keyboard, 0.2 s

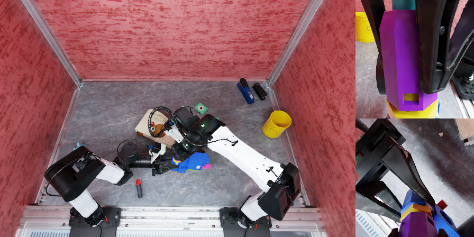R 1 726 285, -35 94 0, 70 26 67, 31. L -16 783 274, 100 7 -1, 0 -19 -98, 36. Camera 924, -1 85 52, 100 1 0

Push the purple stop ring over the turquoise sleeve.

R> d2 f7 s4 k1 l1 x31 L> d1 r11 w2 i2 l2 x36
